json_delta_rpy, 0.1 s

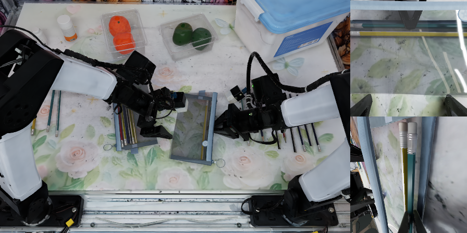R 226 -126 15, 12 77 -62, -11 -61 -78, 6. L 245 -9 14, -11 -68 -72, -99 16 0, 90. Camera -119 -8 704, 48 -2 -88, 0 -100 2

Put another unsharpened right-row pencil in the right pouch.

{"right": {"position": {"x": -1.0, "y": -0.5, "z": -0.7}, "rotation": {"roll": -0.6, "pitch": 0.4, "yaw": 0.3}, "grip": 0.19}, "left": {"grip": 0.96}}
